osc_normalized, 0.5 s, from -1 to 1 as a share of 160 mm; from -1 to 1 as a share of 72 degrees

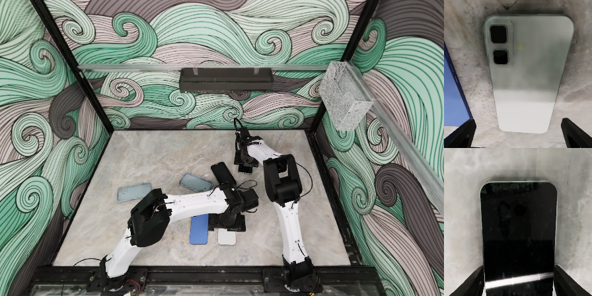R 503 -179 14, 33 -6 -94, -16 -99 0, 71. L 169 -74 38, -4 6 -100, -1 -100 -6, 93. Camera -133 -63 885, 65 0 -76, 0 -100 0

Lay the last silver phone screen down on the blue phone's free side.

[-0.170, 0.092, 0.364, 0.103, -0.086, 0.041, -0.25, 0.045, 0.142, 0.293, -0.267, -0.018, 0.007, -1.00]
